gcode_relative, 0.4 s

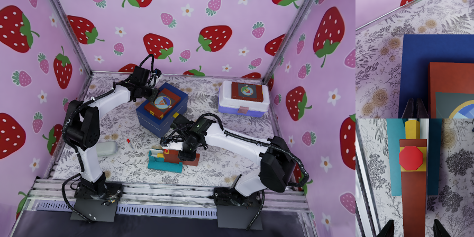R 148 -60 122, 3 24 -97, 99 -11 0, 45. L 464 89 157, 58 -36 -73, -55 -83 -3, 4. Camera -194 -42 911, 56 1 -83, 4 -100 1

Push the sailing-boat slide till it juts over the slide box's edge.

T1 G91 G1 X0.2 Y0.4 Z0.9 A0.0 B0.0 C0.0 S44.2
T2 G91 G1 X-10.8 Y-14.8 Z0.6 A0.1 B0.2 C-0.3 S4.1
